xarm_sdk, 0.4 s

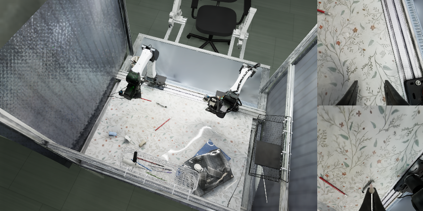R 242 -341 176, -6 -4 -100, -90 -43 7, 5. L 136 168 125, -10 -56 -82, -98 17 0, 38. Camera 866 33 1448, -43 -14 -89, -32 95 0
right.set_servo_cartesian([242.1, -340.6, 176.4, 175.9, -0.3, -64.7])
right.set_gripper_position(42)
left.set_servo_cartesian([136.4, 168.2, 125.0, 179.9, -34.8, -99.9])
left.set_gripper_position(348)

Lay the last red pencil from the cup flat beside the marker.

right.set_servo_cartesian([281.1, -291.6, 154.4, 179.3, 9.5, -67.5])
right.set_gripper_position(7)
left.set_servo_cartesian([136.3, 168.2, 125.1, 179.8, -34.8, -99.9])
left.set_gripper_position(347)
